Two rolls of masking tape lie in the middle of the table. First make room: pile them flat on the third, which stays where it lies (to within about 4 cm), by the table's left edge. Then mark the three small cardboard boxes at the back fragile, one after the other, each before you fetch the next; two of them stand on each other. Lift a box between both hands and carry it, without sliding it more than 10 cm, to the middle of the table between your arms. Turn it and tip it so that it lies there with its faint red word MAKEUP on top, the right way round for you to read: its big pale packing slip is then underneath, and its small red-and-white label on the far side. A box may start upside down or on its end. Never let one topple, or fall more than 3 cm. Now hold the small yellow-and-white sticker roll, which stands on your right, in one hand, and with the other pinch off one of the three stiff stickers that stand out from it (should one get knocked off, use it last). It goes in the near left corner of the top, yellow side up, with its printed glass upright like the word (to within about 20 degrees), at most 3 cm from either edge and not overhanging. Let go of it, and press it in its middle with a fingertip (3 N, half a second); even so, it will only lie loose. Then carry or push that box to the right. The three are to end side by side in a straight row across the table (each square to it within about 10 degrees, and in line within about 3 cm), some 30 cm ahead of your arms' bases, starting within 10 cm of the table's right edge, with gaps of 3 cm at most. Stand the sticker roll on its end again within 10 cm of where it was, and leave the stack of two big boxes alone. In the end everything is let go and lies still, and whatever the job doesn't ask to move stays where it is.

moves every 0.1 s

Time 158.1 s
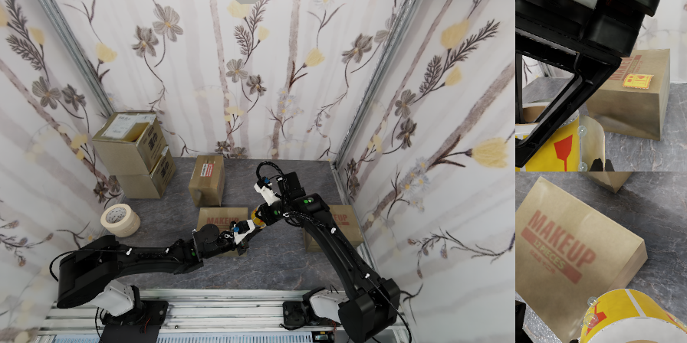C548 R508660345444577531574530560019 L510665332590511543540518410000

R501502499
R501502499
R501502499
R504504504 L496499497
R508505509 L493498492
R515505520499502498490 L487497487498499500500
R522505529500505497490 L480495482495498499500
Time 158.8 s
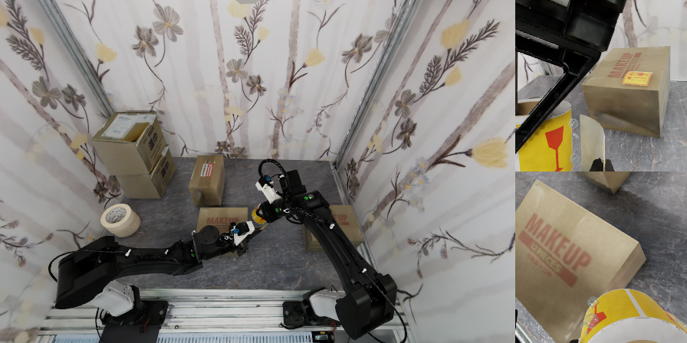C548 R510661348444577531575532558019 L508665331589512543541519411000

R528501535501510496490 L475494485490497498500
R528497532500512497490 L474498491486496498500
R522495524501511497490 L479507495485496500500
R523494525500514497490 L478515497481495502500
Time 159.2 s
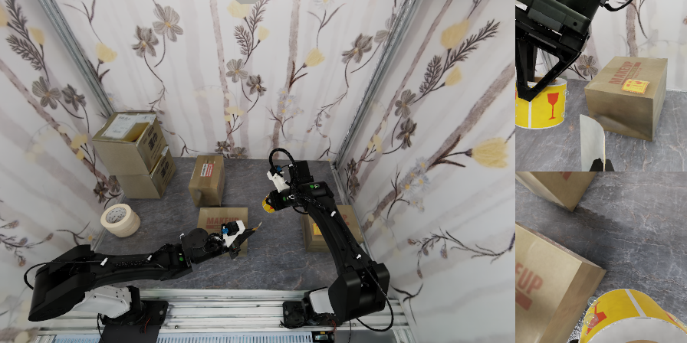C548 R518660359451578538583528548019 L503660328589511545544511411000

R524494527499517497490 L476517498478495502500
R521495524498516498490 L478515498480495501500
R525497526498518498490 L477515500479495501500
R528499527497519497490 L475517501478494501500
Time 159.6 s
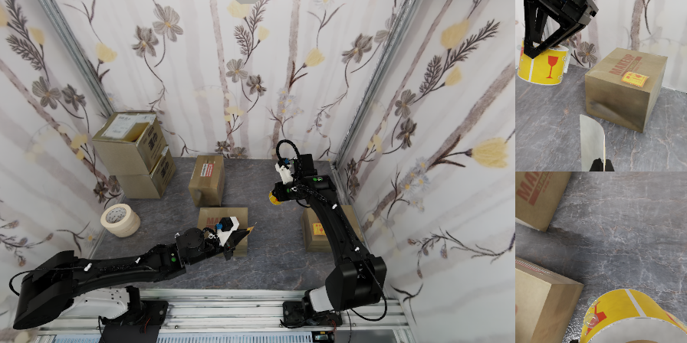C548 R525658367459579545590527534019 L498661327587516547548497412000

R526500524497517497490 L477519501479495502500
R528503526497517497490 L477517500479495501500
R529506526496518497490 L477518500478495501500
R529506525496517497490 L478517499479495501500
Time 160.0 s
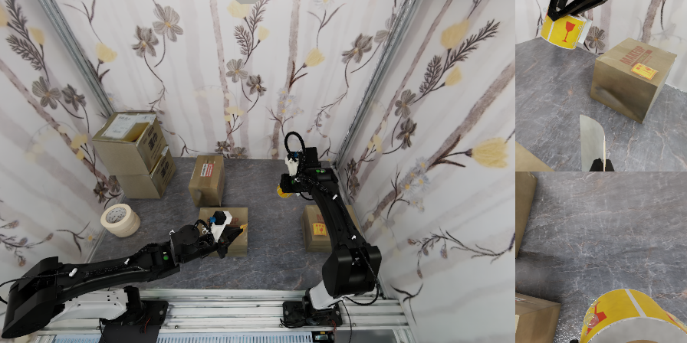C548 R533658376470581550595525517019 L492662329584523550554483417000

R531509526495517496490 L479516498479496500500
R532512525495517496490 L480515497479496500500
R532514526495517496490 L480515498479496500500
R534517525494518496490 L480513498479496500500
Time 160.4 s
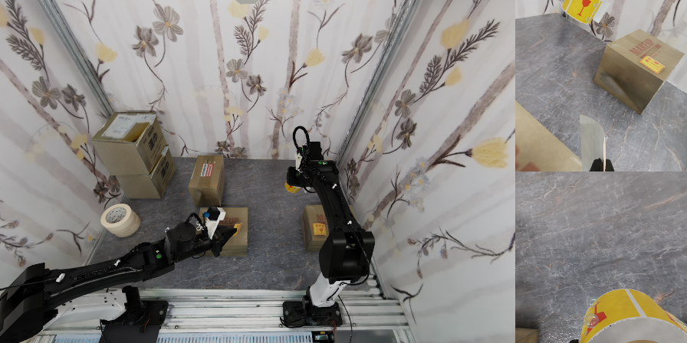C548 R542661385481584550598522500019 L487664330581530550558470424000

R535518526494518496490 L480511498479496499500
R534517524494518496490 L482508497480496499500
R536517523495519496490 L482505497479496498500
R537517522495520496490 L481503497479496497500
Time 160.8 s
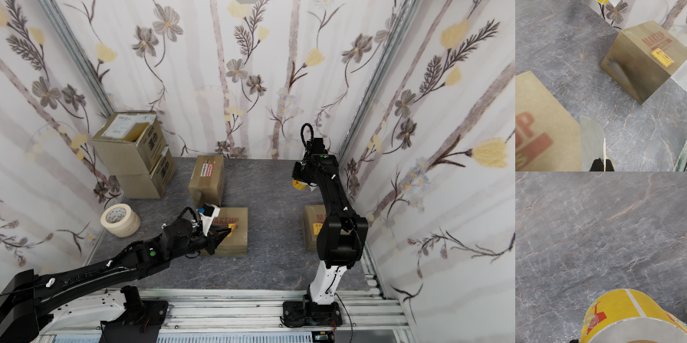C548 R552666394492587549597519483019 L482666331579538549561458433000

R533514517495518497490 L482503497481496498500
R535514517496520497490 L481504496479496498500
R537514516496522497490 L480505496477496497500
R530512511497518497490 L483504496481496498500
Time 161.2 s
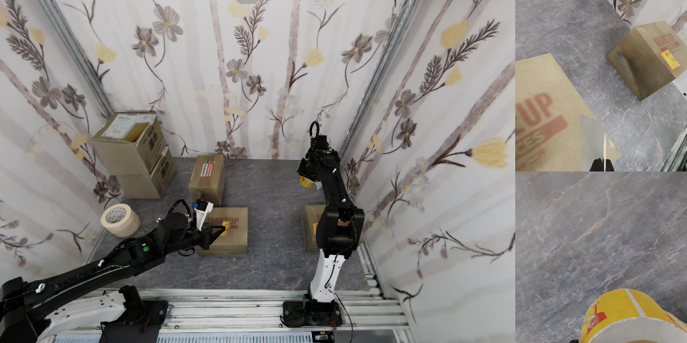C548 R562669401502588547592516465019 L477666332577544547564447445000

R532512511497520497490 L482505495479496497500
R534512510497523497490 L481506494477496497500
R539513514498526496490 L476506496475494497500
R543517512498528496490 L475505495474494497500
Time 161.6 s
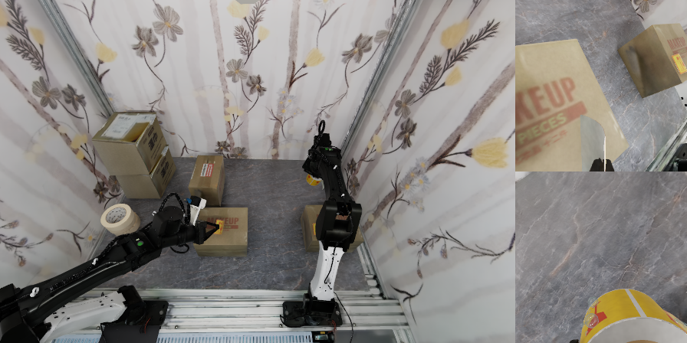C548 R571672406513588545583515446019 L471667334574551544566437460000

R542526509496528496490 L477506492474495496500
R540531508495527496490 L478507491474496496500
R531528505495521496490 L483507489478497497500
R524534501494516496490 L486506489480498497500
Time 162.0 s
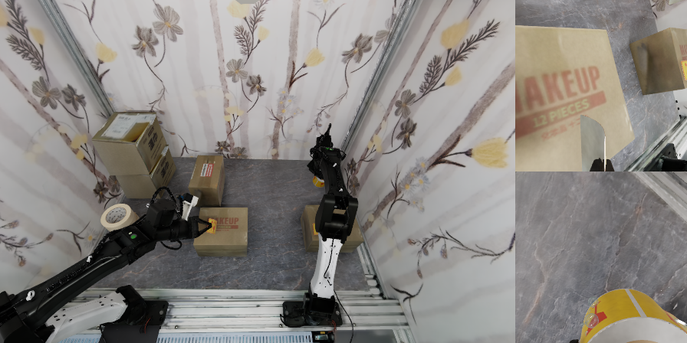C548 R580680410525589538569511429019 L465668335573557538567429477000

R518538498493513496490 L487506489481498497500
R515535498494510496490 L487506491483498498500
R512539498493507497490 L487508492483498498500
R510539498494505497490 L489509492484498498500
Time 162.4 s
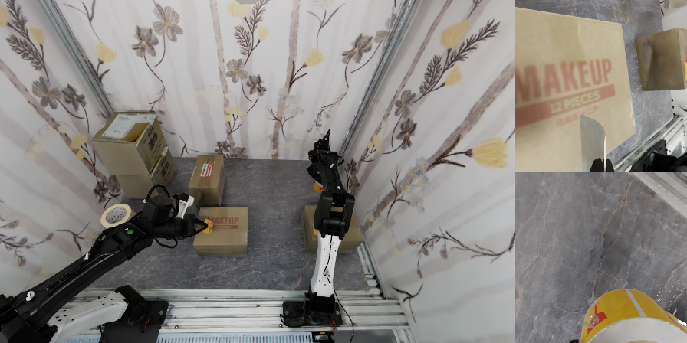C548 R582690410528591532564507423019 L461669336573560534566426488000

R509535497494504497490 L490509492485498498500
R508534495494503497490 L492510491487499498500
R507531495494503497490 L494510491489499498500
R507528495494502497490 L495511491490499498500
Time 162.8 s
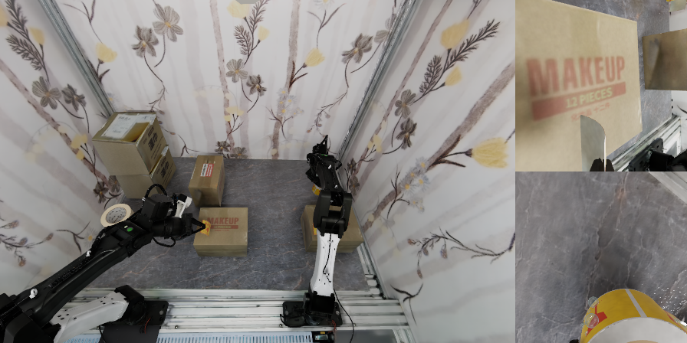C548 R583697411528592528563504423019 L459671336572561531566425494000

R507524495495502497490 L496511491491500498500
R506522494495502497490 L496514491491500499500
R506520494495502497490 L497516491492500499500
R506520493495502497490 L497517490492500499500
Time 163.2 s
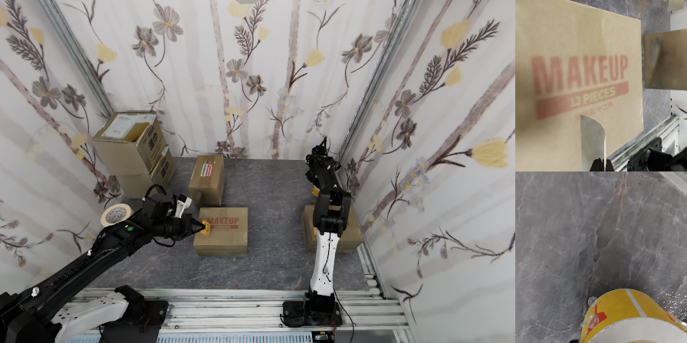C548 R583700411529592527563503422019 L459672336573562530566425496000

R506520493495502497490 L498515491493500499500
R506520493495502497490 L498513492494500499500
R505520493495502497490 L498514493495500499500
R505519493495502497490 L498513493495500499500
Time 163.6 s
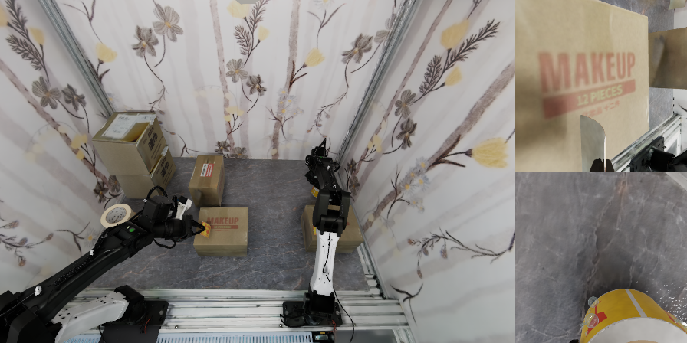C548 R583702411529592527563503422019 L459674335573562529566425497000

R505517492495502498490 L498511493494500499500
R505515492495502498490 L498508493495500499500
R505514492495501498490 L498507493495500499500
R505513492496501498490 L498507493495499499500
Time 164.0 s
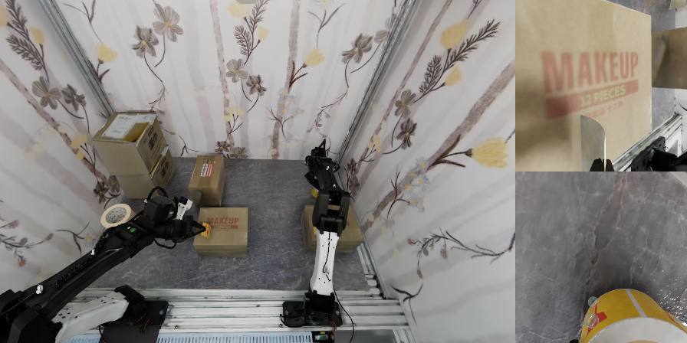C548 R583703411529592526563502422019 L459675335573562529566425497000

R505513492496501498490 L498507493495500499500
R504512493496501498490 L498506493495500499500
R504507495497501498490 L498503495497500499500
R503503497 L499502496
